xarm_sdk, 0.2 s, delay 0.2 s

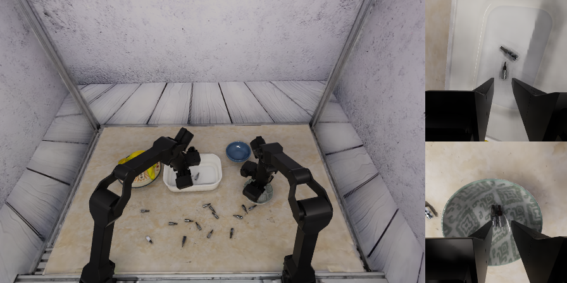R 337 -240 51, 0 0 -100, 79 -62 0, 26. L 419 65 63, 24 -15 -96, -95 -23 -20, 26. Camera -128 -56 885, 66 0 -76, -1 -100 -1
right.set_servo_cartesian([336.9, -239.8, 50.8, -179.8, -0.1, 51.7])
right.set_gripper_position(260)
left.set_servo_cartesian([419.0, 65.5, 62.6, -168.3, -11.2, -78.5])
left.set_gripper_position(254)

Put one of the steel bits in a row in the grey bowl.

right.set_servo_cartesian([300.9, -173.4, 101.6, -179.4, -0.4, 50.6])
right.set_gripper_position(254)
left.set_servo_cartesian([374.2, 138.0, 130.9, -171.0, -17.2, -53.7])
left.set_gripper_position(850)
